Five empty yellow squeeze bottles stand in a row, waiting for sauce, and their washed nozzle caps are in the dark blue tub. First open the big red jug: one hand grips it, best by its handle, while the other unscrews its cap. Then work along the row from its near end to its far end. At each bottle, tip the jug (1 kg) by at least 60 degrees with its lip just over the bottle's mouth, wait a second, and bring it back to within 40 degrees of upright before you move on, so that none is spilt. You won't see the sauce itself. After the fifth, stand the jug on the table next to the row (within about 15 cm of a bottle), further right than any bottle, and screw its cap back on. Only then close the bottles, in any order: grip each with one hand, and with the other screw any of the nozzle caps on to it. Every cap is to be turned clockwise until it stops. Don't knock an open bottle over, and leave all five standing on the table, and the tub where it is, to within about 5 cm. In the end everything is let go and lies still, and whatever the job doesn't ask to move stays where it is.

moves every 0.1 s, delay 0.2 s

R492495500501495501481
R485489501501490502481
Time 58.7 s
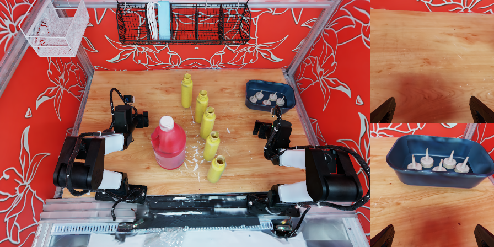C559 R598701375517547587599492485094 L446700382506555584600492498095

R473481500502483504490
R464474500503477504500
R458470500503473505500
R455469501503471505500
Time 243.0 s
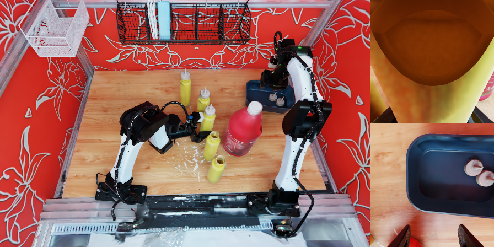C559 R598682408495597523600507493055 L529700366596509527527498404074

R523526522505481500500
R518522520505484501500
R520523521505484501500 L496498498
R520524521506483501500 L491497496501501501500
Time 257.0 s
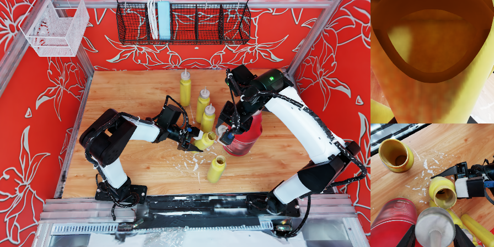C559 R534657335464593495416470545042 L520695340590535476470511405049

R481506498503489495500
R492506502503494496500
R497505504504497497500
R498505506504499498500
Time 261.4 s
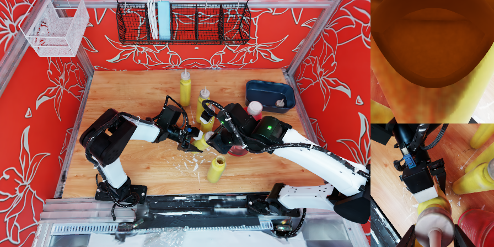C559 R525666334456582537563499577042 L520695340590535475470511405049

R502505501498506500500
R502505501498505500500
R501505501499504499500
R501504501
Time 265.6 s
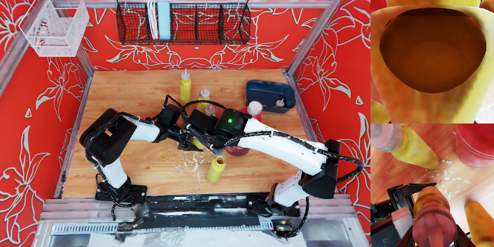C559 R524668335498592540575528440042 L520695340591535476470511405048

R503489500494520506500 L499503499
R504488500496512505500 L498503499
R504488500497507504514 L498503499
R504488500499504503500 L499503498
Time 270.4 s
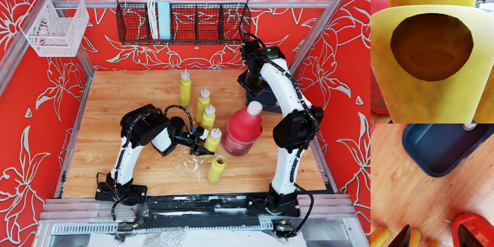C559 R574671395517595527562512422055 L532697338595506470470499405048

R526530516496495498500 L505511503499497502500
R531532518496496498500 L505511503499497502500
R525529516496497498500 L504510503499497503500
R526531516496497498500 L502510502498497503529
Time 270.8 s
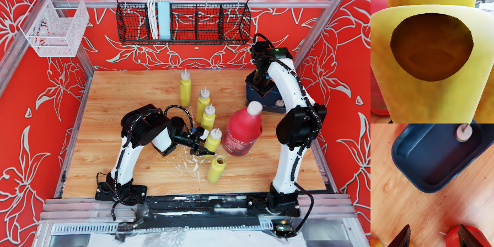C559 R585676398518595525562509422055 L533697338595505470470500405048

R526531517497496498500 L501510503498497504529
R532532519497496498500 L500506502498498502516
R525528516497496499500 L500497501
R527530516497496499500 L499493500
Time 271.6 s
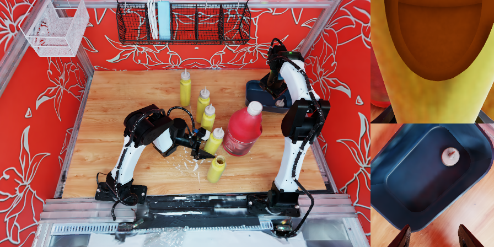C559 R603686403521596519561502421055 L534702339596509473474495404076

R529526518500496498500 L491493499502503498500
R534529520500496498500 L488492498502504498500
R527526517500497499500 L490492499502503498500
R527527515499497499500 L480490502502503498500
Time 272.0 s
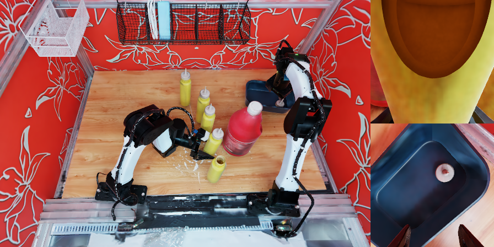C559 R613691407522596518561501421055 L533702338596509472472495404076

R527526516500496499500 L468489503501504499500
R519521515501496499500 L459488498502501500500
R512519511500496499500 L457489490503499501500
R504515509500496499500 L468493484
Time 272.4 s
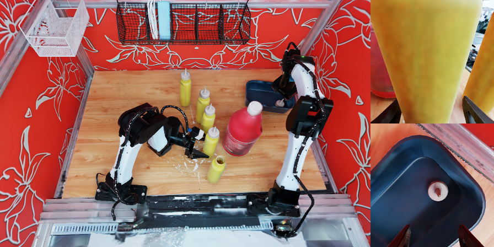C559 R623696409523596517561500421055 L524699340596509473473496404076

R500514509500496500500 L476497475502498503500
R499514509 L480500470502494505500
R499514509 L485500475501494505500
R499512507 L498499478502493504500
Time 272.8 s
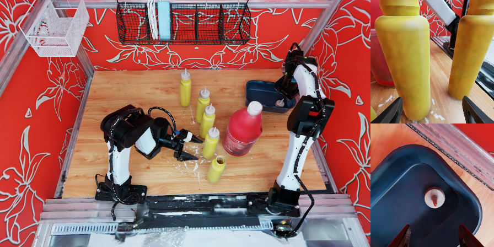C559 R625697410524596518562499422055 L513697332596512476476497403076

R499508505 L507502482501493505500
R499502503 L508504479499493506500
L507500489500493504500
L508499496500495502500
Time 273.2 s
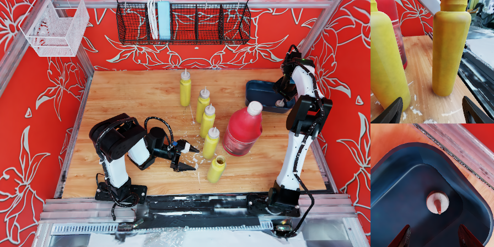C559 R625700411523596518563499423055 L513697323596516479479498402076

L509502498499497501500
L510502497499499500500
L510501497499500500500
L510500498499501500500
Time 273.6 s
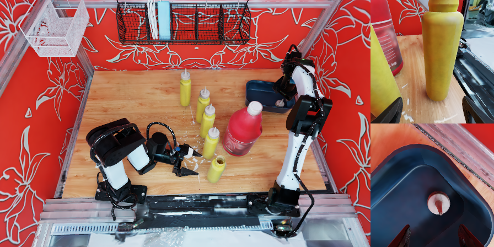C559 R625700412523596518564499423055 L515697319596518481481499402076

L510498499500501499500
L510498498500502499500
L509500498
L508499499
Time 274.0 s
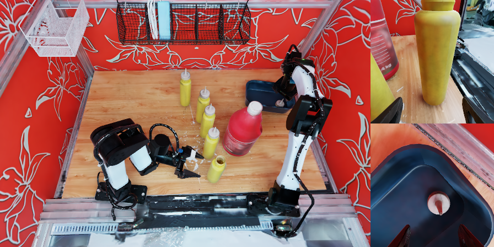C559 R625700412523596518564499423055 L517697317596518478478498402076

L506500501
L504499503
L504499504
L504499504
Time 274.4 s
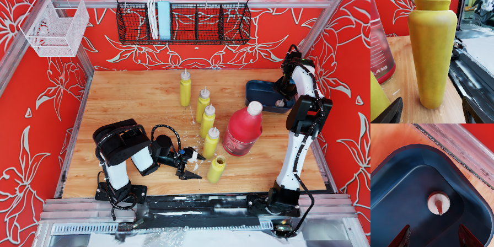C559 R625700412523596518564499423055 L518697316596518477477498403076

L504499503
L503500503
hold
hold
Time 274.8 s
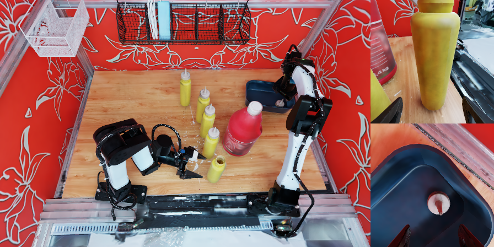C559 R625700412523596518564499423055 L519697317596518478478498402076

hold
hold
R504511499497498502500 L511498498500502496500
R508522498495495505500 L522496497500504493500
R509534500494493506500 L532499497500502495495
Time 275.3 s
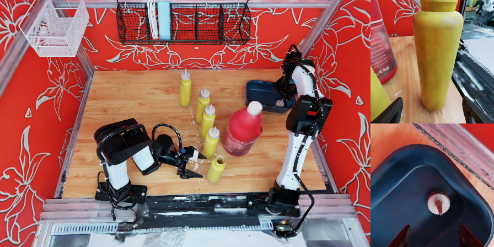C559 R625700412523596518564500423055 L520697317596517478478498402076

R512544498493493506500 L534499498500498497495
R510540499494494504500 L527499497500498498500
R506532502497495503500 L520504497
R503520505500496501500 L512505498500499501500
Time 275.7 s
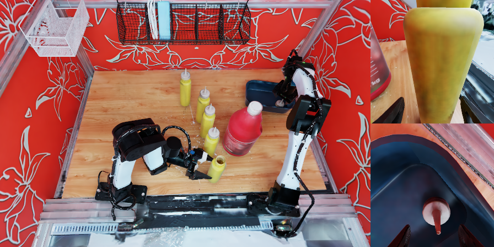C559 R628711411517598512567498426055 L531698315596513474474498403072

R502515505501497501500 L509503498
R502512503 L505501498
R502512500 L501503498500501501500
R502513498 L499504499
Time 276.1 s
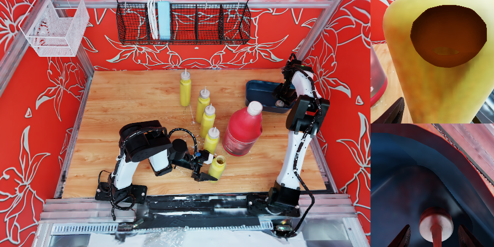C559 R628713412516598514569499428055 L534699314596513474474499403072

R502512498 L499503499
R502512498498499500495 L499503499500500501495
R502512498498499500495 L499503500500500501495
R502511497498500500491 L499503500500500501491
R502508497499500500491 L499503500500500501491
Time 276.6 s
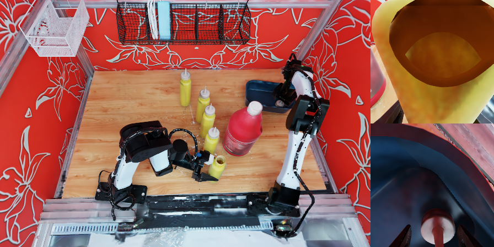C559 R628714413515598514569499428051 L534699314596513474474499404068

R502504498500500500491 L499502500500500501491
R501500500500500500491 L499502500500500501491
R501499501500500500491 L499502500500500501491
R501498501501500500495 L499501499500501500491
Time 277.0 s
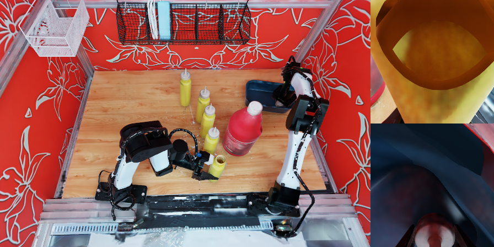C559 R628717412515598512570498428043 L534699314596514474474498404055

R501498501501500500495 L500500499500501500492
R500499501500500500495 L500500499500501500493
R500499500500500500506 L500500499500501500495
L500500499500500500495
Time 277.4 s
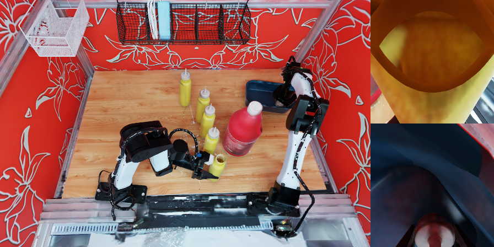C559 R628717412515598513570499428043 L534699314595514474474498404050

L500500499500501500495
R500493500 L500500499500500500506
R499488499
R498475499
R496464498
R488457495501494500500
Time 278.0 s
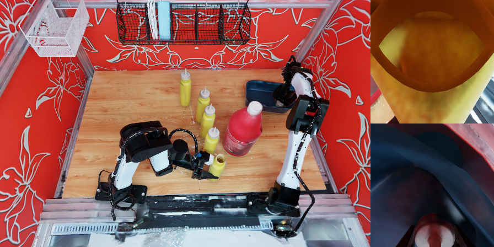C559 R628716412515598513570499428043 L534699313595514474474498404049

R478456490500488500500
R476460488499486501500
R469453489501484500500
R462450490503481500500
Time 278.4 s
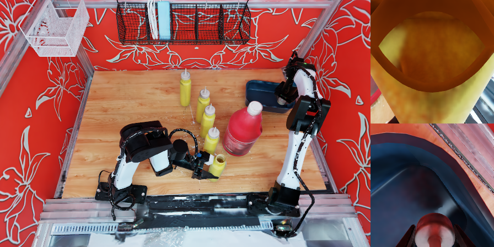C559 R628709411514598513573498431043 L534699313595514474474498404049

R458452488502480501500
R456453487502480501500
R457456486502480501500
R456459483502481501500
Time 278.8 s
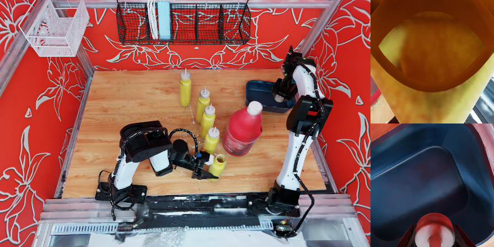C559 R618699409512598516583499444043 L534699313595514474474498404049

R465466486502485501500
R465465486502485501500
R464465484502485501500
R459463480502483501500
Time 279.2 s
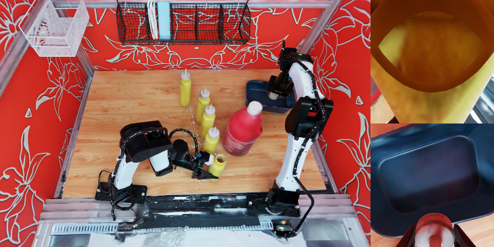C559 R607690406508598519592500460043 L534699313595514474474498404049

R464466482502486501500
R463465483503485501500
R463466481503485501500
R460465478503483501500
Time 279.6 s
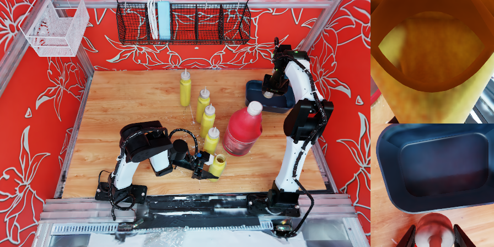C559 R597684403505598520597501474043 L534699313595514474474498404049

R466468480503486501500
R465467480503485501500
R465468478503485501500
R460467475503483501500
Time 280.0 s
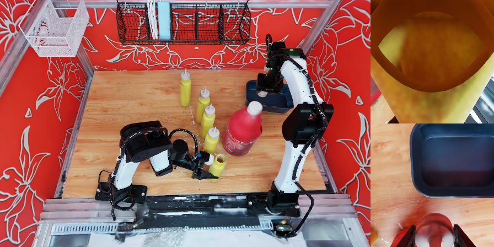C559 R587677399502597522599501488043 L534699313595514474474498404049

R466470478503485502500
R466469477503485502500
R466470475503485502500
R461468473503483502500
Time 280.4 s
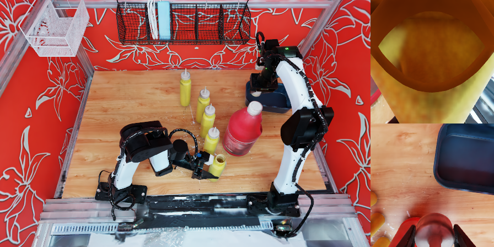C559 R578672395499597524600501501043 L534699313595514474474498404049

R467470477504486502500
R467469475504485502500 L499500500500500501500
R467468475505485503500 L499499500499500502500
R463465472506483503500
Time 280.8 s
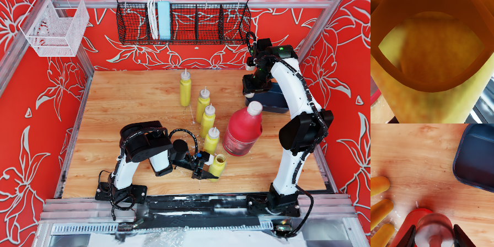C559 R568668389495597523599501516043 L534699313595514474474498404049

R469468476506486503500
R469468474506485503500 L497496499499501504500
R469469473506485503500 L496493499499501506500
R465468469506483503500 L495491498499501507500
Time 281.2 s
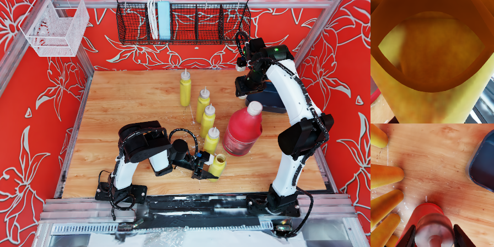C559 R559663384491596525595502530043 L534699313595515474474497404049

R461467464506480504500 L492491498502502508500
R463467460505480504500 L488495498504503509500
R468469460505481504500 L485497499505503510500
R472472456504481504500 L482504501507503511500
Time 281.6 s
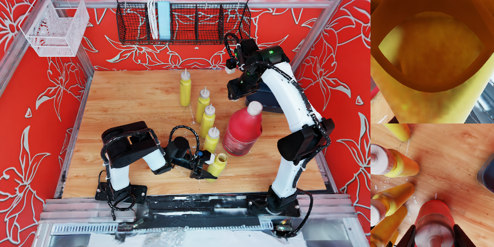C559 R548658377486596525589501545043 L532697312594522473474494404049

R475475453503480505500 L479510502508503513500
R478480452502481504500 L480512503508503512500
R483486448500481503500 L486504504507502508500
R487491447499480503500 L493495506507501502500
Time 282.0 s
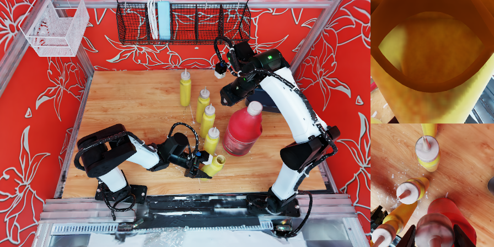C559 R539652366479594525579502561043 L527697313590535474473497404049

R491493444498480503500 L499486508507500498500
R494492459500486503500 L502485508505500497500
R496493458499486504500 L505485507504500496500
R498497456498485503500 L507486507504500495500
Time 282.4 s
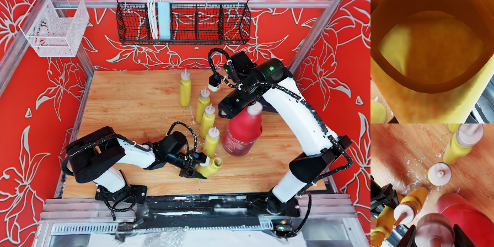C559 R535652350474595518565503576043 L522698313587543474473498404049

R499501448497483503500 L508485507504500495500
R498498457499486504500 L508485507504500494500
R500498456498486504500 L508485507504500494500
R501500458498486504500 L507486506504500495500
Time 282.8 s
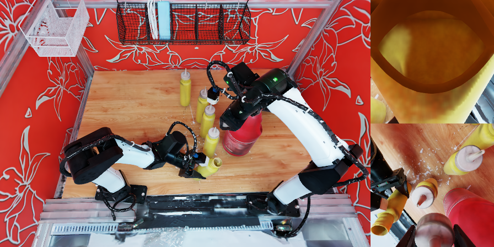C559 R535653340472595513556505583043 L522699313587543475473498404049

R501502457497486503500 L506488505503500495500
R501501461497487503500 L504491503502500496500
R500498470498490504500 L502496501
R501499473498491503500
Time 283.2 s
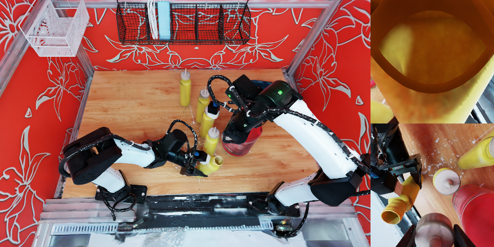C559 R536656328471595506544508589043 L524696315588540476473502404049

R501499474498492503500
R501498475498493503500
R501497477498493503500 L499501499
R502497479498494503500 L499502499
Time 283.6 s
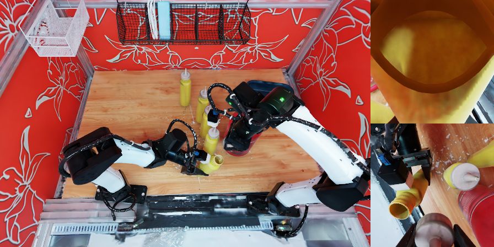C559 R537657323470595503539509592043 L524695315589539477473504404049

R502498479498494502500 L499502499
R502498479498494502500 L499502499
R502497479498494502500 L499502499
R502497482506473503500 L499501499
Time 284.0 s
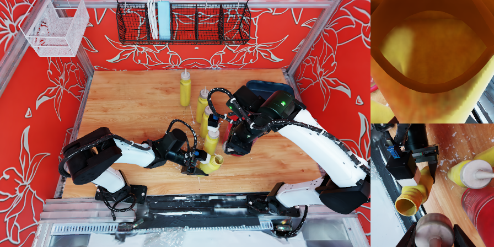C559 R537657320470595501535510593043 L524695315589539477473504404049

R502496485513452503500 L499501499
R502496487520434503500 L499501499
R501495488523425503500 L499501499
R501495488524420503500 L499501499
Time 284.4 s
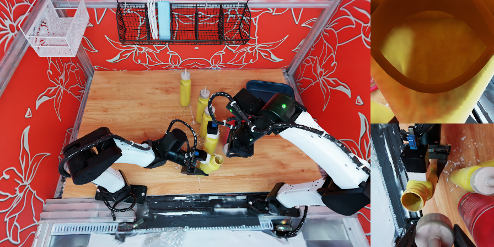C559 R537658318470595500511504599043 L524695315589539477473504404049

R502495488525418503500 L499501499
R501495488526416503500 L499501499
R501495489526416504500 L499502499
R500495489518438504500 L499502499
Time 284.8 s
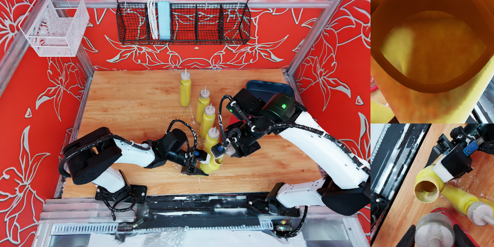C559 R538658317470595499434480572043 L524695315589539476473504404049

R500495489511461504500 L499502499
R500495489505480503500 L499502499
R501495489502489503500 L499502499
R501495489500494503500
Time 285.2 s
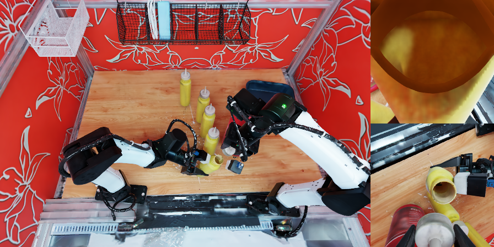C559 R538658317469595499409471530043 L524695315589539476473503404049

R501495489499496503500
R501496490499497502500
R501499492
R501501495
